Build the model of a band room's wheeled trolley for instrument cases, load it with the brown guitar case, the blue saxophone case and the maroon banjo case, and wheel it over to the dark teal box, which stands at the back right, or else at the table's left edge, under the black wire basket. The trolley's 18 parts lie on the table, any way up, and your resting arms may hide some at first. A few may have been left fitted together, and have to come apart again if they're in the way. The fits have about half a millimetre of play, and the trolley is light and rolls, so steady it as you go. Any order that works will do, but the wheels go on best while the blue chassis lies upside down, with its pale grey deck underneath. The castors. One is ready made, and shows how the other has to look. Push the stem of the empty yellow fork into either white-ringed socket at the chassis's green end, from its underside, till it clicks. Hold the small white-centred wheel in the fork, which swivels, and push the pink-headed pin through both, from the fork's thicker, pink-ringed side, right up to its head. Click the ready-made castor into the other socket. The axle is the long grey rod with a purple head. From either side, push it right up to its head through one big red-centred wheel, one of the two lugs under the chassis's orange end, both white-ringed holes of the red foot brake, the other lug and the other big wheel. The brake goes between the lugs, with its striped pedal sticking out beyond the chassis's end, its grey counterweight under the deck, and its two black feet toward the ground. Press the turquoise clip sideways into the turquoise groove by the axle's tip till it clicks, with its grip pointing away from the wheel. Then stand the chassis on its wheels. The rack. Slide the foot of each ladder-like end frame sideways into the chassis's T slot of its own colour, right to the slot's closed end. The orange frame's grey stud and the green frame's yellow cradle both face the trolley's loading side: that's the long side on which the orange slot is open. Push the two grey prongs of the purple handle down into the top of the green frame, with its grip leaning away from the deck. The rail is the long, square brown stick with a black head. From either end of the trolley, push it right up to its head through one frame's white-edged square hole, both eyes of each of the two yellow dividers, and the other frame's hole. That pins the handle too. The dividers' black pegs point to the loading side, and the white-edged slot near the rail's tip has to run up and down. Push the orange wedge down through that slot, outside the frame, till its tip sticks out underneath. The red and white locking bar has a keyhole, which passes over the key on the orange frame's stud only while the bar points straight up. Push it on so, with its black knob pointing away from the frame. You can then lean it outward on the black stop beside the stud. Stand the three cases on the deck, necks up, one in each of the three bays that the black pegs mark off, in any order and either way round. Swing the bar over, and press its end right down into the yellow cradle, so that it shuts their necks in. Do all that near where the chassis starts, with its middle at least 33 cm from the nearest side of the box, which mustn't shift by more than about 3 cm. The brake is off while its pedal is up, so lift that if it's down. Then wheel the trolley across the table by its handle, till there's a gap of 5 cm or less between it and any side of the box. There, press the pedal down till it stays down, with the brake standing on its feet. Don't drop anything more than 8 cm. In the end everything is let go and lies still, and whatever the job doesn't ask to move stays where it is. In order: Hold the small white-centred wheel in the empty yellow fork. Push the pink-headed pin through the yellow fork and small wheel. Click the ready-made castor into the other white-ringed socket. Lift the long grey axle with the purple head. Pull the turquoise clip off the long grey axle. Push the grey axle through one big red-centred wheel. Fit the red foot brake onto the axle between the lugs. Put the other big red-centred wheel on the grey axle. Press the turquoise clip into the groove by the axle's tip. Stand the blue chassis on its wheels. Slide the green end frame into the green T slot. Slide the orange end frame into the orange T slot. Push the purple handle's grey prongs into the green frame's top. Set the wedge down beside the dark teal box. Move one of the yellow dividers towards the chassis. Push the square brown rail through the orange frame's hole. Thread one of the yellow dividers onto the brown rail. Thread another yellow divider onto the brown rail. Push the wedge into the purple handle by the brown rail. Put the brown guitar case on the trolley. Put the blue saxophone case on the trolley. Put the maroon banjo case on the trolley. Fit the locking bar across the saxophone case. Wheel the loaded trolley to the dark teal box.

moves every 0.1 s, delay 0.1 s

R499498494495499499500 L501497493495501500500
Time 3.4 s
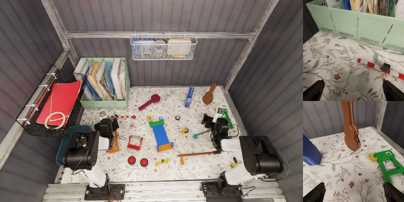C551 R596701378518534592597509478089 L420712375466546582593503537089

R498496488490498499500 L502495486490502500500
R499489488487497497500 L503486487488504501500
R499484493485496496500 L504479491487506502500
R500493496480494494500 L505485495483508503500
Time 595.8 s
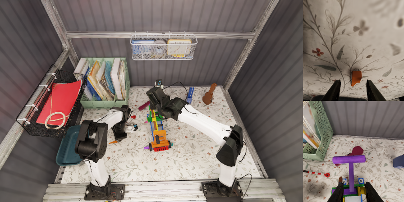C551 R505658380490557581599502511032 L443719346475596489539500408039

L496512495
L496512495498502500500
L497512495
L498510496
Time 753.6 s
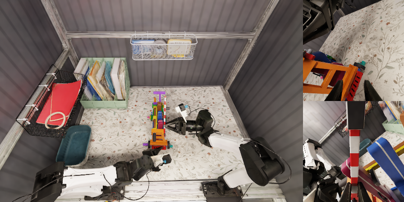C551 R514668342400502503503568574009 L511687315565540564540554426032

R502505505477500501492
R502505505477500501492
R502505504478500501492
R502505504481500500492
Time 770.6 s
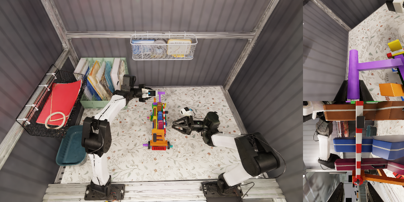C551 R525673345400499504499600499032 L502665395586537536501568426015

L475498509501486500490
L471497510501484500490
L466497509501482500490
L464497509501481500490
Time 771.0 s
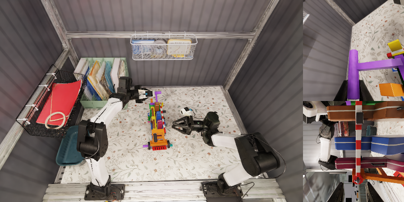C551 R525673345400499504499600499032 L495665395581537546510568427015

L462498507501480500490
L462498505501480499490
L462498503501480499490
L462498502500480499490
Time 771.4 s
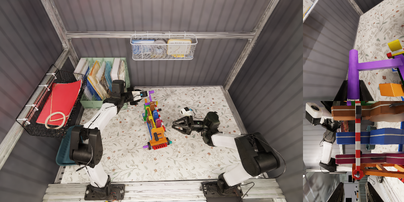C551 R525673345400499504499600499032 L485665394572537558521568430015

L463498500500480500490
L463498499500480500490
L463499496500480500490
L462499495500479499490
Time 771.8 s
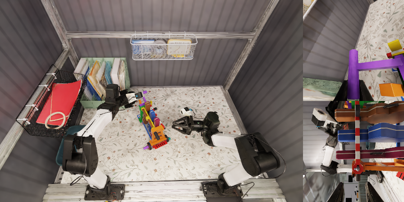C551 R525673345400499504499600499032 L474665391560538571534568435015

L462499494500479499490
L463499493500479499490
L464500491500479500490
L464500489500479500490
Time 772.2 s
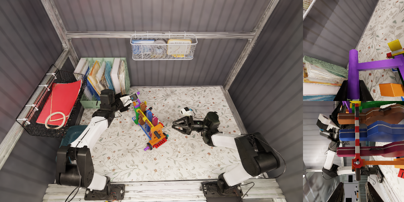C551 R525673345400499504499600499032 L464665387546538580545568442015

L464500487500479500490
L464500486500479499490
L465501485500479499490
L465501484499478500490
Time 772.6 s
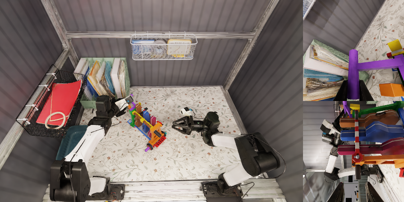C551 R525673345400499504499600499032 L455665380531538587555568451015

L467502482499478500490
L467502480499478500490
L468502478499478499490
L470503477498478499490
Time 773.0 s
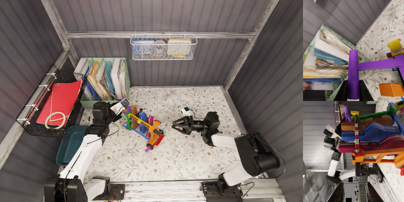C551 R525673345400499504499600499032 L447665373514538591563568462015

L472503476498478500490
L472503474498477500490
L474504472498477500490
L475505471498477499490
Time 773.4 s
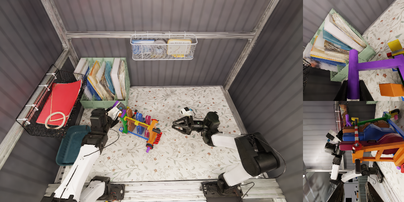C551 R525673345400499504499600499032 L441664364497538592568568474015

L475505470498476500490
L476505469498476500490
L476505467498475500490
L476506465498475500490
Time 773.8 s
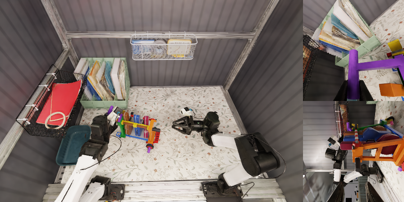C551 R525673345400499504499600499032 L437664354481538590572568487015

L477506464498474500490
L478506462498473500490
L479507461498473500490
L479508458498472500490
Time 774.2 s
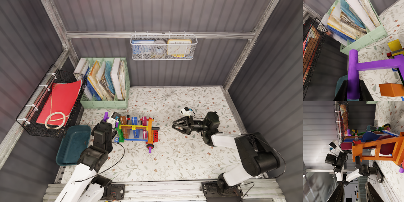C551 R525673345400499504499600499032 L434665343465538586574568500015

L483504461499475500490
L488502464499479501490
L492500474498487502490
L495498484497495502490
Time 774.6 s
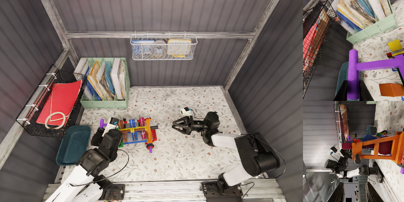C551 R525673345400499504499600499032 L433665333451538579572568512015

L486498490497500501490
L478498493497504501490
L471500493497505501490
L471499495498507502490
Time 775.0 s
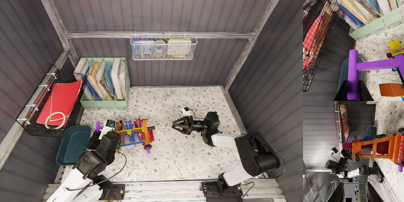C551 R525673345400499504499600499032 L424665329449538577572567515015

L478497499500508501490
L485496505501509501490
L494496507501509501490
L497496508501509501490
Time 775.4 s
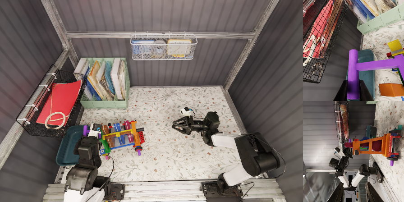C551 R525673345400499504499600499032 L414665325446538575572568517015

L498496507501507501490
L496495505501505501490
L496495504501503501490
L496495503
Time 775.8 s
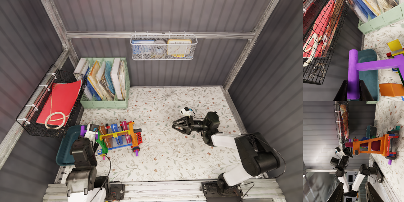C551 R525673345400499504499600499032 L411665325447538576572568516016

L495496502501501501490
L494495501502500501490
L494496501502500501490
L494496501501499501490
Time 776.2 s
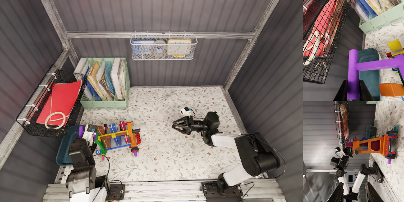C551 R525673345400499504499600499032 L409665324447538576572568516016

L496495502
L498496503
L498496503
L498496503
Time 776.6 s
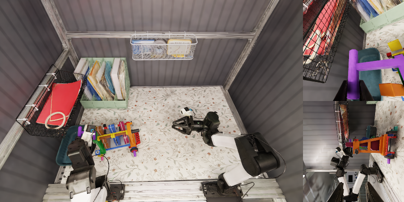C551 R525673345400499504499600499032 L409665324446538575572568517016

L498496503
L498495503
L498496503
L498496503
L499496502
L499496501
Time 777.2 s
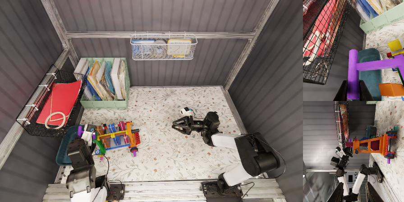C551 R525673345400499504499600499032 L409664325447538576571568516016

L499496500
L499496500
L500496500
L500496500
L500496499
L499497499
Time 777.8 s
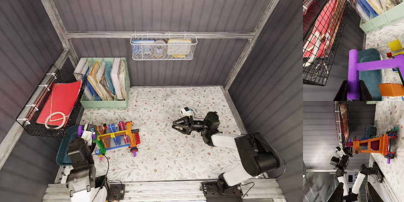C551 R525673345400499504499600499032 L408664325447538576571568516016

L499497499
L500497499
L500497499
R500515503494502496468 L501497501501502500490
R501530506487505492468 L501497502501504500490
R501530505488504492488 L502498502501504500490
R496521509491504491500 L498498500500502501490
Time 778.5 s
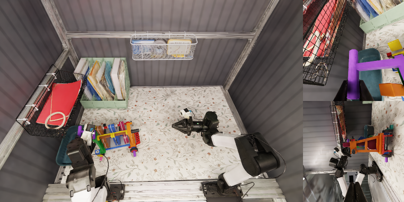C551 R525677345400502504502600492000 L408664325447538576572568516016

R490510513496503491500 L493498498500500501490
R485502517499503490500 L494498498
R483500516501502490500 L497498500
R483505510500501489500 L501498503
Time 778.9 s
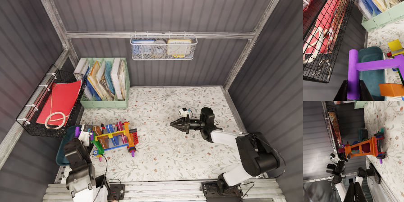C551 R522678350401510507509599488000 L406664323445539574571568517016

R483509507499500488500 L502499503
R483512505498500487500 L502498503
R482512504498499487500 L502499503
R483515503499499487500 L502499503
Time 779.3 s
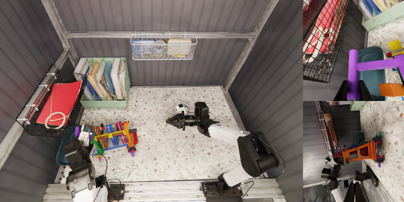C551 R516677353402520507520598490000 L406664323445539574571568517016

R483517501499499487500 L501499502
R483518500499498487500 L501499502
R483517499500498487500 L501499502
R483518498500497487500
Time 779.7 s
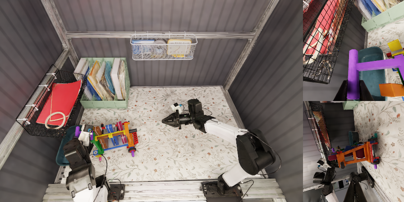C551 R510679354405530504530595491000 L406664324446538575571569516016

R483519496500497487500
R484519495500497487500
R485519494500496488500
R486518494501496488500
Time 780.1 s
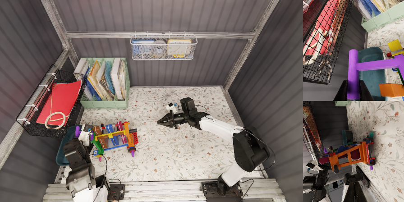C551 R504681352408540501540591494000 L406664324446538575571569516016

R486517494501496489500
R486517494501496489500
R486516494501496490500
R487516494501496490500
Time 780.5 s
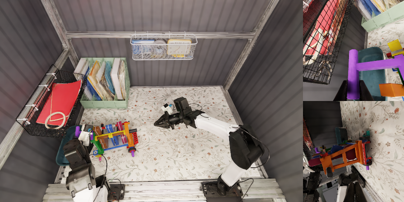C551 R500684351412547498547588497000 L406664324446538575571569516016

R488515494501496490500
R488515495501496491500
R488514495501496492500
R488515496500496492500
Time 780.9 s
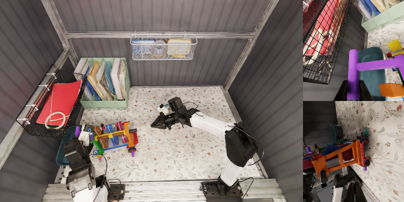C551 R495686350416554495554584500000 L406664324446538575571569516016

R488515496500496493500
R489514496500496493500
R490514495500496494500
R490514495501497494500
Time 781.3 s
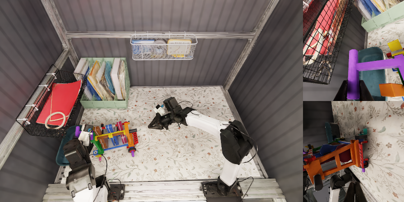C551 R491688350418557493557582503000 L406664324446538575571569516016

R490514496501497494500
R490514496500497494500
R491513497500497494500
R492514496500497494500
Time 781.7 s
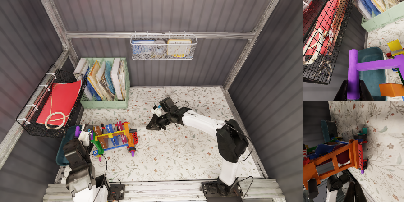C551 R488690349421560491560580505000 L406664324446538575571569516016

R492515495500497494500
R492515494500496494500
R492515495500496494500
R492514495501497494500
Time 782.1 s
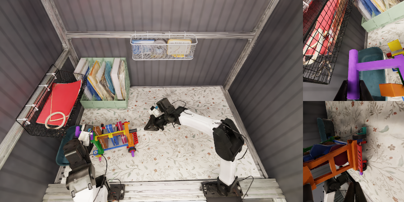C551 R486692348423563490563577507000 L406664324446538575571569516016

R492514494501497494500
R493514494500497494500
R492515494500497494500
R493515495500497493500
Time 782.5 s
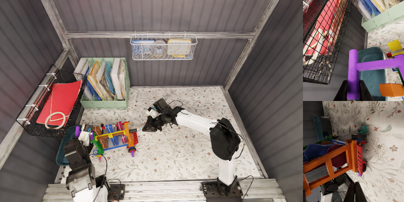C551 R483694348426566489565575509000 L406664324446538575571569516016

R494516494500496493500
R494515494500496494500
R494515493500496494500
R496514494500497494500
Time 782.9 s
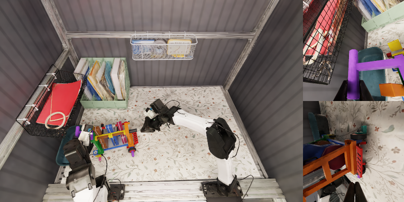C551 R481696347428568487567573512000 L406664324446538575571569516016

R495512494500497496500
R494511494500498497500
R493510495500498497500
R494509496500498497500
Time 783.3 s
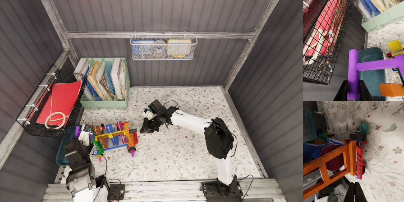C551 R480697346429570486568572513000 L406664324446538575571569516016

R496508497
R499508497
R500509497
R499509497
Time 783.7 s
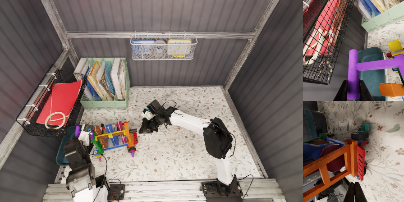C551 R479698346430570486569571514000 L406664324446538575571569516016

R499508497
R499508497
R500505498
R500502499
hold
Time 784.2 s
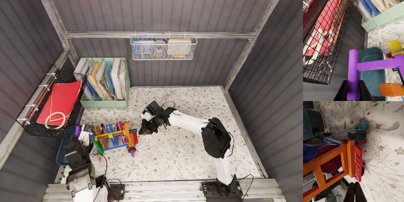C551 R479700345432571485570570514000 L406664324446538575571569516016

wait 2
R496502500500500501500
R492505501501500502500
R487511500501499502500
R483514500
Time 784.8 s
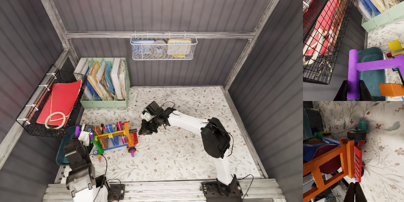C551 R477701345432571485570570515000 L406664324446538575571569516016

R482516500501499502500
R483515501501499503500
R488512502501500503500
R493510503501500503500
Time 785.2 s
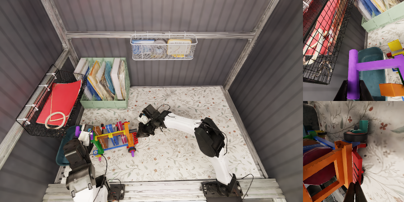C551 R473708344432572483570570517000 L406664324446538575571569516016

R499509504
R504511504
R508516503
R510519502
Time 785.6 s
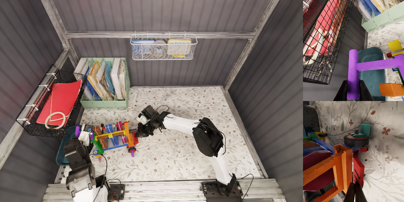C551 R472709344431571484568571518000 L406664324446538575571569516016

R509520501
R508520503
R508522502
R508524501
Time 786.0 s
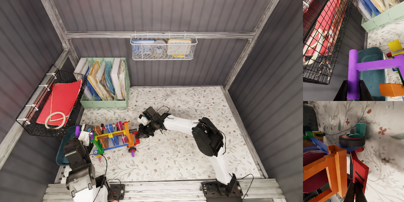C551 R473711344430569484567572519000 L406664324446538575571568516016

R509526500498502498500
R510528499497502496500
R511530498496502495500
R512532496495502494500
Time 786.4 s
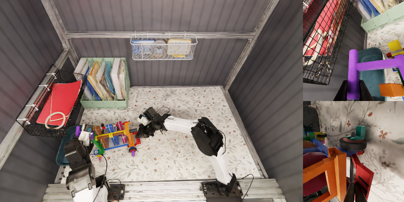C551 R472712345428567484564574520000 L406664324446538575571568516016

R513531496495502494500
R513530495495502493500
R513529496496502493500
R513526496496502494500
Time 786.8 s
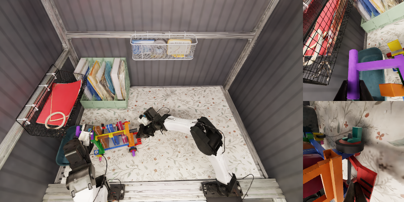C551 R473715346428568484565574519000 L406664324447538575571568516016

R512522496496502495500
R510516497497501496500
R506510498498501498500
R505508498
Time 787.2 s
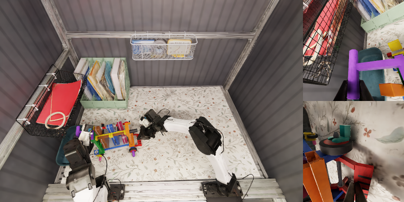C551 R475718345430569484567572518000 L406664324447538575571568516016

R504508498
R504507498498501497500
R505507498498501497500
R504507498498501497500
